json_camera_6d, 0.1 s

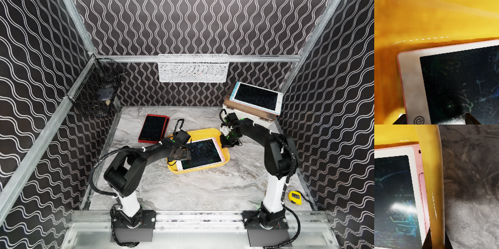R 217 132 961, -22 55 81, 96 -1 27, 7. L -37 183 927, 13 36 93, 98 -16 -8, 78. Camera 882, 0 -62 -78
{"right": {"position": [0.217, 0.132, 0.961], "rotation": [-0.152, -0.838, 0.525, 0.963, -0.006, 0.269], "gripper": 0.007}, "left": {"position": [-0.037, 0.183, 0.927], "rotation": [-0.119, -0.921, 0.371, 0.985, -0.157, -0.076], "gripper": 0.078}}

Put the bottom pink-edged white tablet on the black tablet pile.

{"right": {"position": [0.217, 0.128, 0.979], "rotation": [-0.112, -0.867, 0.486, 0.971, 0.009, 0.240], "gripper": 0.000}, "left": {"position": [-0.027, 0.148, 0.905], "rotation": [-0.172, -0.982, 0.080, 0.962, -0.185, -0.202], "gripper": 0.072}}
